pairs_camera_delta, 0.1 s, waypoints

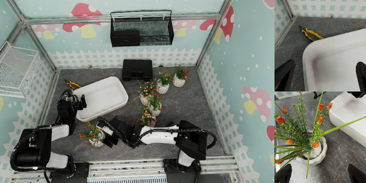R -172 225 860, -74 13 66, 33 -78 53, 92. L -384 35 973, -14 -62 77, 99 -9 11, 92. Camera 957, 1 -56 -83

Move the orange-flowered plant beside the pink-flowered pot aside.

R: position x=-41 y=+20 z=+13 rotation rx=-0.1 ry=-0.8 rz=-2.3 | L: position x=+0 y=+0 z=+0
